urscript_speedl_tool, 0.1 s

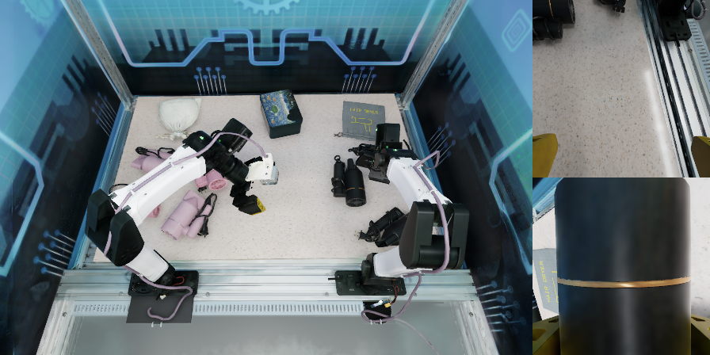R 375 823 524, 34 81 47, -22 56 -80, 65. L -7 734 370, 65 74 -19, -16 -11 -98, 92. Camera 943, 0 87 50, 100 0 0

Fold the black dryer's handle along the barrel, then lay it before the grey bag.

speedl(in_tool([0.071, -0.003, 0.116, -0.06, 0.29, 0.27]), a=5) # right
rq_move(188) # right
speedl(in_tool([0.000, 0.000, 0.000, 0.00, 0.00, 0.00]), a=5) # left
rq_move(1) # left
